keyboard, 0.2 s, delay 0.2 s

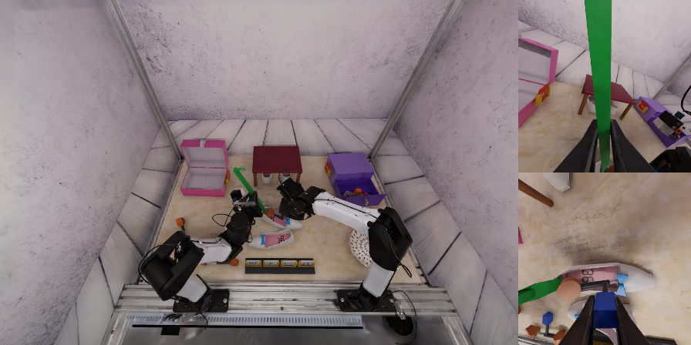R 103 798 456, -19 92 34, 94 27 -20, 24. L -41 703 487, 22 -1 98, 89 -41 -20, 13. Camera 902, -2 76 65, 100 2 0

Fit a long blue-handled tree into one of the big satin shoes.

R> f3 w2 l1 x24 L> x13
